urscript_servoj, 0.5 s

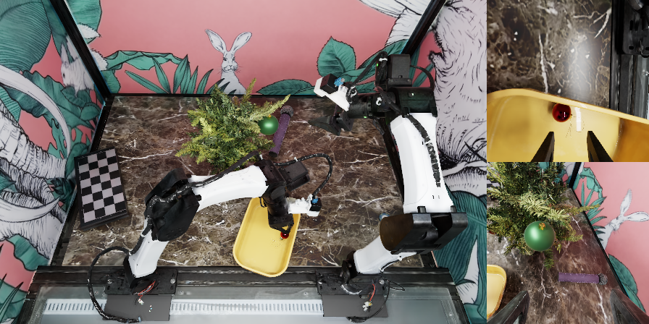R joints 1 90 107 -69 -47 -64, 354 -173 365, 42 74 -53, 91 -30 30, 79. L joints -62 119 95 -55 21 23, 144 -114 82, -26 -32 -91, -96 1 27, 32. Camera -162 28 924, 53 -2 -85, 0 -100 2
servoj([0.0260, 1.5729, 1.8688, -1.1971, -0.8142, -1.1091]) # right
rq_move(41) # right
servoj([-1.0901, 2.0707, 1.6593, -0.9665, 0.3608, 0.3972]) # left
rq_move(169) # left

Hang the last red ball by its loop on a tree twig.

rq_move(38) # right
servoj([-1.0876, 2.0879, 1.5758, -0.8614, 0.3532, 0.4022]) # left
rq_move(166) # left
